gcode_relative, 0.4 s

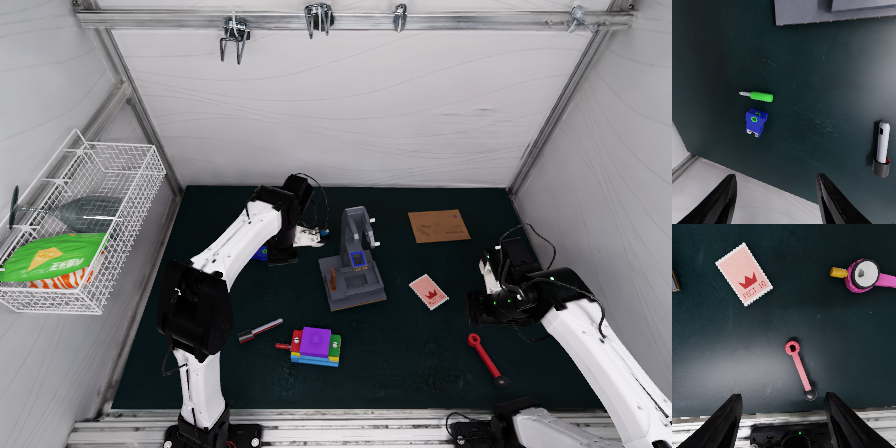R 212 -277 175, 30 -4 -95, -2 -100 4, 64. L 398 187 154, 28 18 -94, -94 -13 -30, 65. Camera -121 56 877, 64 -1 -77, -1 -100 1

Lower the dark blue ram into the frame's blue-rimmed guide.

T1 G91 G1 X0.3 Y0.1 Z0.4 A0.0 B-0.2 C0.0 S64.7
T2 G91 G1 X42.6 Y22.3 Z-27.8 A2.1 B6.3 C-4.2 S65.9
